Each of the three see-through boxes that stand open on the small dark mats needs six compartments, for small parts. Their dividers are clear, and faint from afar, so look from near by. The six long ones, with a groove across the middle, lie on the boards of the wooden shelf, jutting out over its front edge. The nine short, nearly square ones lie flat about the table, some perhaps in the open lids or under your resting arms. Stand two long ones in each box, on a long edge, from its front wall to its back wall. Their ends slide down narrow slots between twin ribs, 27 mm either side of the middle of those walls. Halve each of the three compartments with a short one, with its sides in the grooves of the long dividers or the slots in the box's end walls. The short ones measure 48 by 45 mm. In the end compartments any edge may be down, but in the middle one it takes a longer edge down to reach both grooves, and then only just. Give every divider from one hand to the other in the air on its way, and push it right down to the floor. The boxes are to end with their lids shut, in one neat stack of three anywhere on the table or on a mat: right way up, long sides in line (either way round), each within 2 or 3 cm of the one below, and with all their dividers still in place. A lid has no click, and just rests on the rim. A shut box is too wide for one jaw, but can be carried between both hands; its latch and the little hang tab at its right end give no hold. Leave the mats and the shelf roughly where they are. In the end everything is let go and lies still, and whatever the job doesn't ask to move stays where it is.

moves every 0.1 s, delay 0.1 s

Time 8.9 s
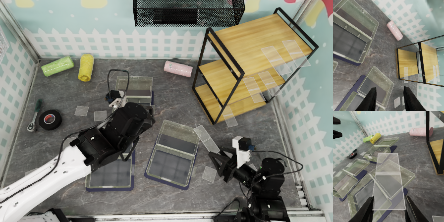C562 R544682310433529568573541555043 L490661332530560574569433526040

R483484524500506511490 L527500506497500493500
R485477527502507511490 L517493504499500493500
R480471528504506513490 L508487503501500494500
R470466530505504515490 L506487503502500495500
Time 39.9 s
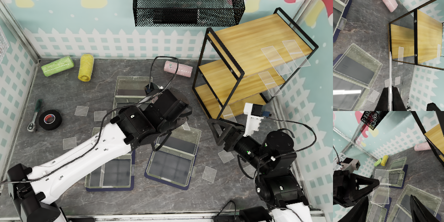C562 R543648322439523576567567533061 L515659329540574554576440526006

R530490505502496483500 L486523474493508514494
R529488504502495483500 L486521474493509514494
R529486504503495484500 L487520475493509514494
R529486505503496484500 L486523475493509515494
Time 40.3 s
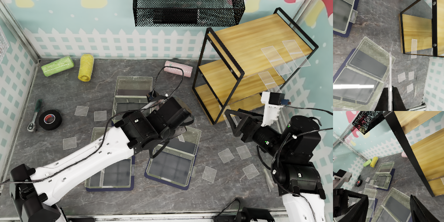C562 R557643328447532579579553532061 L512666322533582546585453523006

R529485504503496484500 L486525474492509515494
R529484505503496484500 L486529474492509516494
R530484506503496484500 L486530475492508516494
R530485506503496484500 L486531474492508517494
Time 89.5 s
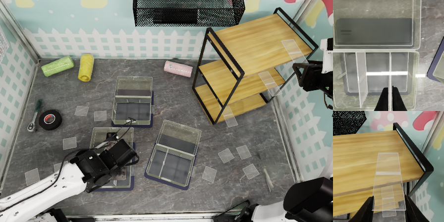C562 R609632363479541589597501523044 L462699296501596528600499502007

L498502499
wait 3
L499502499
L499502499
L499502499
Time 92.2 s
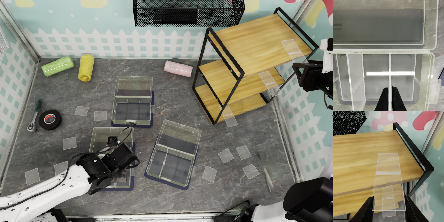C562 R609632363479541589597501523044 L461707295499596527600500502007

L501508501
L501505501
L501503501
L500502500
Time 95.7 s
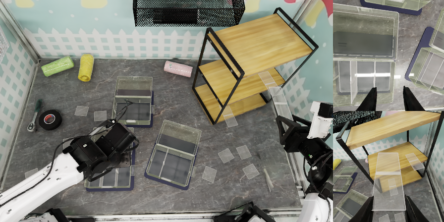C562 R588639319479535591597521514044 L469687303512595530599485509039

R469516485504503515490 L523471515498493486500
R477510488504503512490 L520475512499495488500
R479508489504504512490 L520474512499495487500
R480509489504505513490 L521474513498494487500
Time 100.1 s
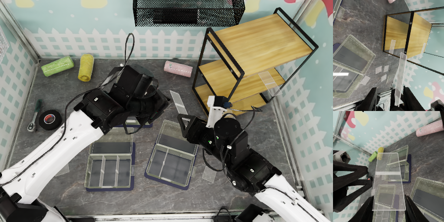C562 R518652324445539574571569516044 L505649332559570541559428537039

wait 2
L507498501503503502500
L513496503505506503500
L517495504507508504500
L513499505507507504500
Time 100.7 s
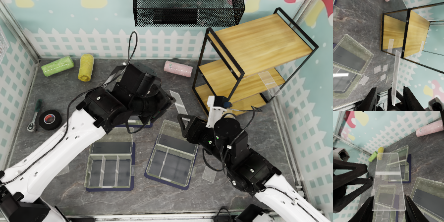C562 R518652325445539574571569516044 L508647333560568541560427533039

L508505504504504504500
L505508503503502503500
L505508504502501502500
L506508504
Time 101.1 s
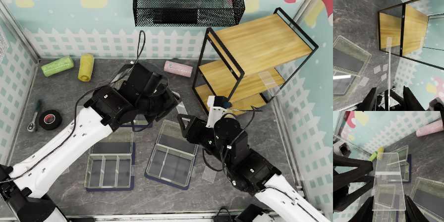C562 R518652324445539574571569516044 L511648333561568540563428527039

L506509505
L507509506
L504508506
L502507506
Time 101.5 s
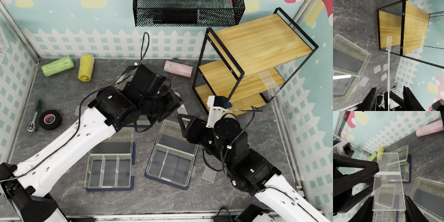C562 R518652324445539574571569516044 L513649333561569539564428527039

L500505506
L500506505
L499506505
L499506505
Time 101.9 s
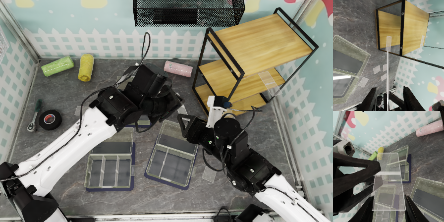C562 R518652324445539574571569516044 L514649333562568539564427526039

L499506504
L499506503
L499505502
L499503500
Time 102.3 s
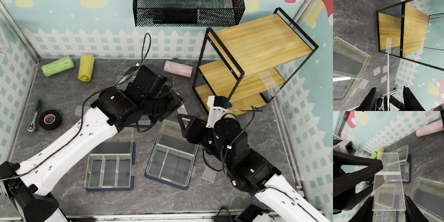C562 R518652324445539574571569516044 L514650334561568541564428526039

hold
hold
L500498499
L500498500
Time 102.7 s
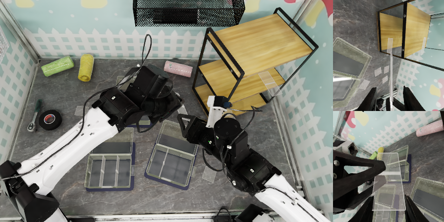C562 R518652324445539574571569516044 L514651334560569541564428526039

L500498500
L500498500
L500498499
L500498499
L500498499
L500498500500500500461
L500498500500500500461
L500498500500500500482
L500498500500500500494
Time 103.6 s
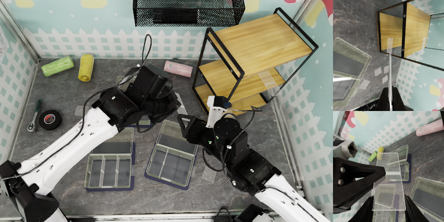C562 R518652324445540573571569516044 L514651334560569541564428526006

L500498500500500500494
L500498500500500500494
L500498500
L500498500
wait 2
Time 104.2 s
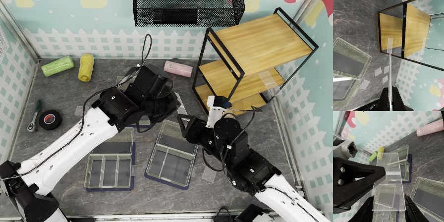C562 R518652324444539573570569517044 L513651334560569541565428526006

hold
hold
R501502499
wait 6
R500501500500500500522
R500500500500500500522 L500500500
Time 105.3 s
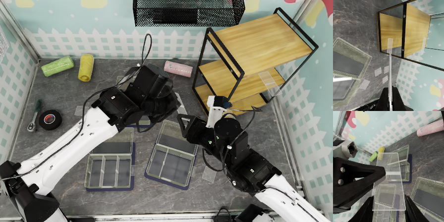C562 R518652324444539573570569517044 L514651334560569541565428526006

R500500500500500500520
R500498501
R504493494
R509490487
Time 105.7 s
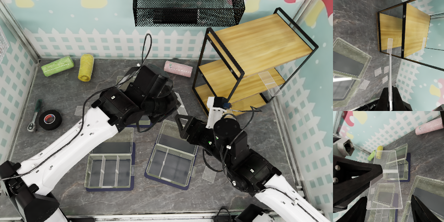C562 R519653324445541573571569516064 L514651334560569541565428526006

R521495481500498496500
R529503479498496492500
R526510483497495490500
R525524489495493487500 L499509490499502506494
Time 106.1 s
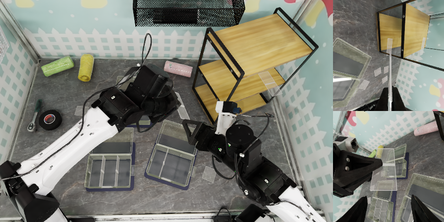C562 R525650318445541573572567517064 L514650334560569541564428526006

R523534493493490484500 L498517480499503511494
R521535495493490484500 L496520477499504513494
R521534494494489483500 L496530473498504517494
R520534494495487483500 L493538474497504521494
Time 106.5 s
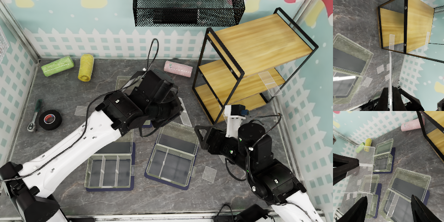C562 R535658317449553568581557517064 L516653329558572538569431523006

R518532495495488485500 L491539477497503521494
R520533496495488484500 L492544476497504523494
R521534495495487483500 L492548475497504524494
R519530496495488485500 L491546477498503523494
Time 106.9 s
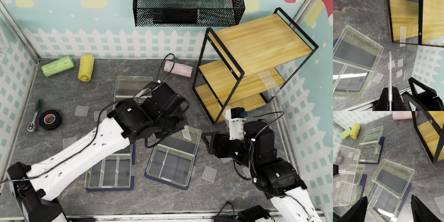C562 R542668316453564561587544521064 L518660322549580534580443519006

R521532496495488484500 L490547476497503524494
R522533495495487484500 L489548476498503525494
R521530496496488485500 L488543479498503524494
R523531496495488485500 L489543477498504524494
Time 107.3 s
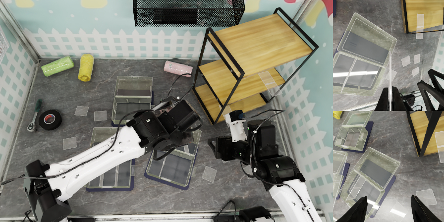C562 R550678316460575553592530526064 L520672314536588529589458515006

R523532496495487484500 L488542476498504525494
R522529497495488485500 L488536480499503523494
R522530497495489485500 L489535479500503520494
R524528498496490485500 L488534479501502517494
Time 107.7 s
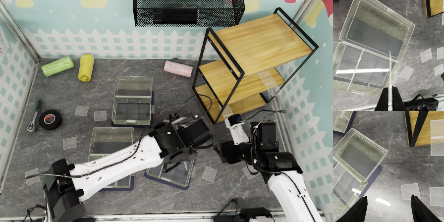C562 R557688315467583545592518535064 L521684306521595524596476510006

R525528498496491485500 L488534480501501515494
R520521499497493488500 L486532485500499514494
R514519501499494491500 L487524493500498511494
R511519503500495493500 L486514500501497508494
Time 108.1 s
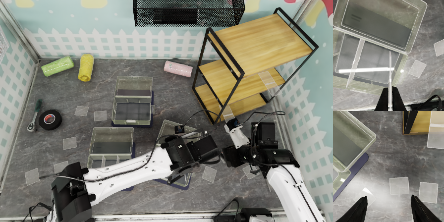C562 R564696314475589538590507542064 L522692299513596523599485505006

R510520503500497494500 L486508502502497507494
R509517504500498495500 L486508502501497507494
R508512505501499496500 L485507502501497507494
R507510506 L485507501501497507494
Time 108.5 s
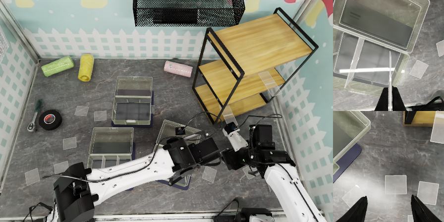C562 R565701313478591536589504545064 L522692299513596524599485506006

R507510505501500498500 L486507500501498507494
R506510504500500498500 L488506500500498506494
R506510504 L493504499500499504494
R505509504500500498500 L496503499
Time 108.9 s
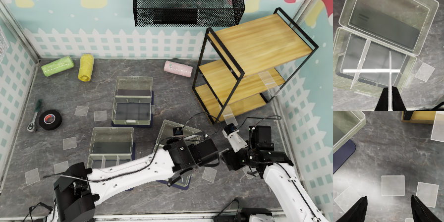C562 R567705313479591536589502546064 L519694299507597525599490508006

R505506503 L499502499
R504503503
R503502503
R503502503
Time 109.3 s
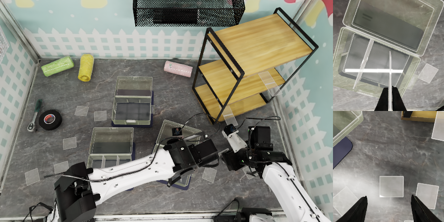C562 R567706314480591536588500547064 L518694299506597525599492509006

R502502502
R502502501
hold
hold
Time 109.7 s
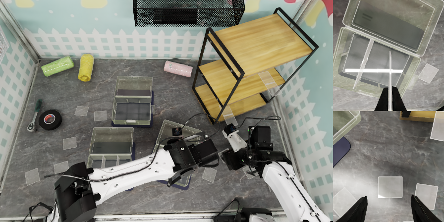C562 R568706314481591536589500546064 L518694299506597525599492509006

hold
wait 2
R500511502 L500501503500500498494
R501520503500499501500 L500502504501500497494
R501524504 L500502505501501496494
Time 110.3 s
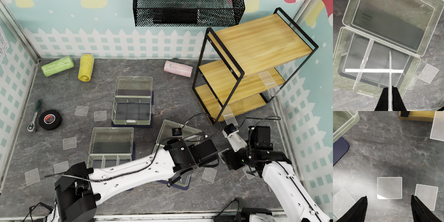C562 R568708314481591536589501546064 L518695299506597525599492509006

R500515505 L502497506502500495494
R498509508504499501500 L504494506502500494494
R497507508505499501500 L505492505502501494494
R497509505503499502500 L504491504502501495494
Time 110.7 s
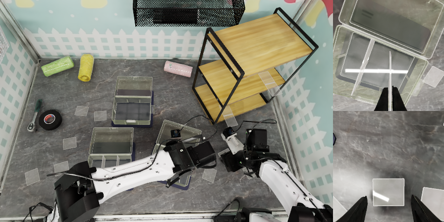C562 R569715314481592535589501546064 L517699299506597525599492509006

R497508504502499502500 L503492504502501495494
R497506505502499502500 L503492504501501495494
R497504505503499502500 L502493504501501496494
R497504501 L503493504501501496494
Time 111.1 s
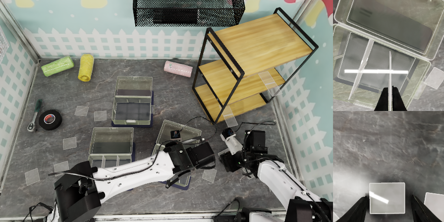C562 R569717315481591537589500546064 L517701300506597525599492509006

R497505498 L504495504501500496494
R498505496 L503496503501500496494
R498505495 L502495503501500496494
R498505495 L502493503501500496494
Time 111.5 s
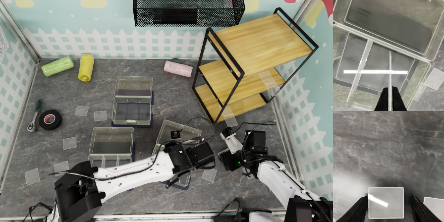C562 R568717316480590539589500546064 L518702300507597525599491508006

R498505495497499500500 L503491503501500496494
R499505494497499500500 L503489504501500496494
R499504495 L503490503501500496494
R500504494497500500500 L502490503501500497494
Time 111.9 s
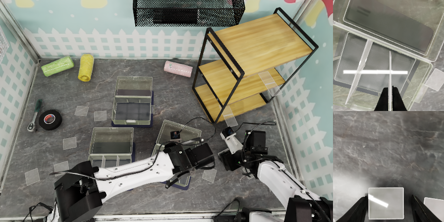C562 R568717317479590539589500546064 L518702300507596526599491508006

R500504495497500499500 L502490502501501497494
R500504494497500499500 L502491501
R500504495 L501493500
R500504495 L501497500
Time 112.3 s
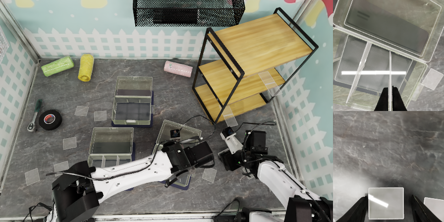C562 R568717317479590539589500546064 L518700301510596527599488508006

R500504494497500500500
R500504495 L500502499
R500505494497500499500
R500504495
R500504495
R500504495
R500504495
R499504495
R499504495
R499504495497500500478 L500502499501507503494
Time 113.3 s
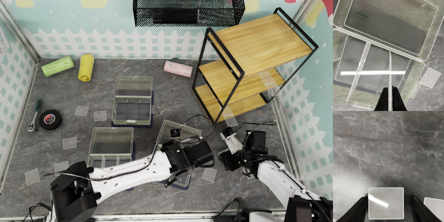C562 R568717317479590539589500546064 L518699301510596527599487508006

R499504495497500500478 L501502498501514505494
R500504494497500500487 L501502498502520506494
R500504494497500499495 L501502498503524507494
R500504494497500499495 L501503498503526508494
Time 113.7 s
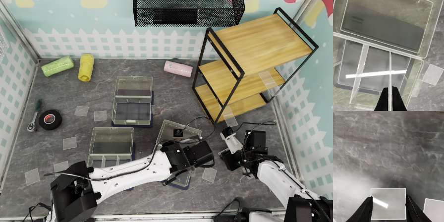C562 R568717317479589539589501546047 L518699301510596526599491496006

R500504494497500499495 L501504498503527508494
R500504494497500499505 L501504499502520506494
R500504494497500499500 L501503499502512504494
R500504494497500499500 L502503499501506502494
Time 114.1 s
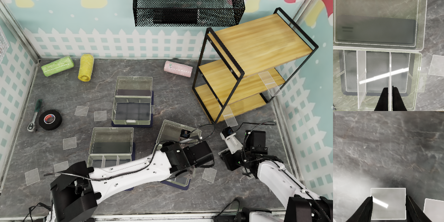C562 R568717317479589539589501546047 L518700301510596526597497474006

R500504494 L502503499500503502494
R500504494497500499500 L502503499
R500504494497500499500 L502503499
R500504494497500499500 L501503499
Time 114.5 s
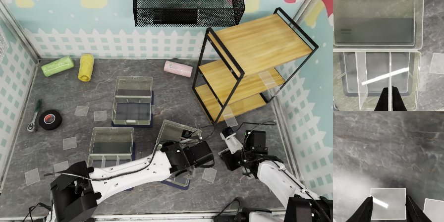C562 R568717317479589539589501546047 L518700301510596526596498471006

R500504494497500499500 L501503500
R500504494497500499500 L501503500
R500504494497500499500 L501502500
R500504494497500499500
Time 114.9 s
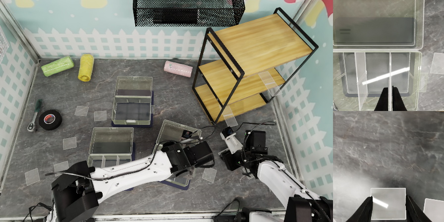C562 R568717317479589539589501546047 L518700301509596526596499471006

R500504494497500499500
R500504494497500499500
R500504494497500499500
R500504494
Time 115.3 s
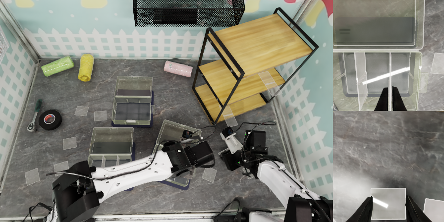C562 R568717317479589539589501546047 L518700301509596526596499471006

R500492494 L500501500
R500483494 L499502500
R501475496 L499502500500500501494
R500477499 L499503500
R500472507503500500500 L499502500
R500471511505500501500 L499502500
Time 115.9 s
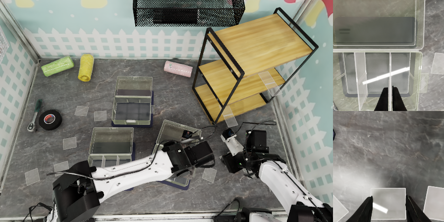C562 R569715312480593532589503546047 L518701301509596526596499471006

R499470513506500501500
R499470514507500501500
R499472514507500501500
R499472513507500501500
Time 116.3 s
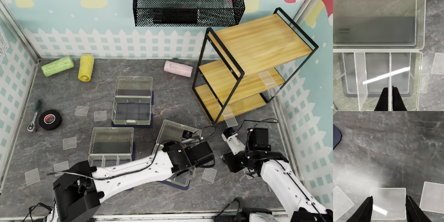C562 R569711312480593531589504546047 L518701301509596526596499471006

R500472514507500500500
R500471515508500500500
R500475515508500501500
R499478514508499501500
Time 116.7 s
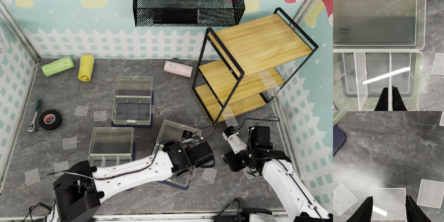C562 R569709312481593531589503546047 L518701301508596526596499471006

R499480514508499501500
R499480515508499501500
R499480516509500501500
R499480516509500501500
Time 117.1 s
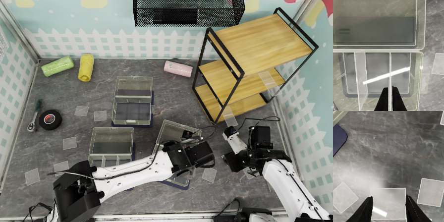C562 R569708311481593530589504546047 L518701301508596526596500471006

R499482515508500501500
R499488510505500501500
R499495505
R499499502
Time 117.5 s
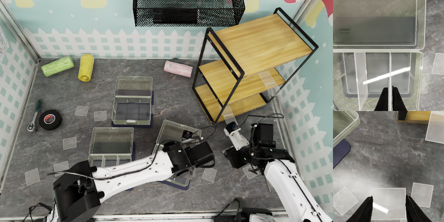C562 R569704315480591536589501546047 L518701301508596526596500471006

hold
hold
hold
hold
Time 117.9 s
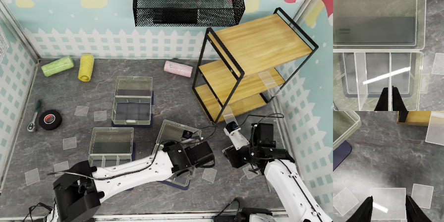C562 R568704315480591536589501546047 L518701301508596526596500471007

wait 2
L499503499
L499506499499500502494
L499509499
L499508499
L500505499
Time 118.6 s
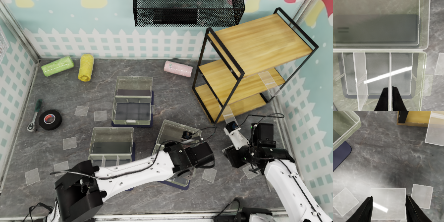C562 R568704315480591537589501546047 L518703300506597525596501471007

L500503500
L500502500
L500502499
L500502500
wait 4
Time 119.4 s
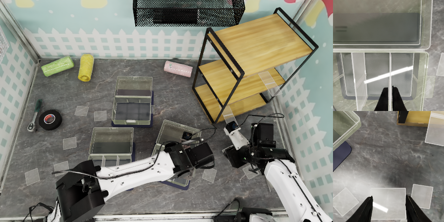C562 R568704315480591537589501546047 L518704300506597525596501471006

hold
hold
L500504500
L500508500
L500510500
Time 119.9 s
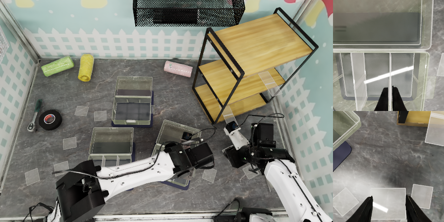C562 R568704315480591537589501546047 L518704300507597525596501471006

L501510500
L501510500500500499494
L501510500
L501509500
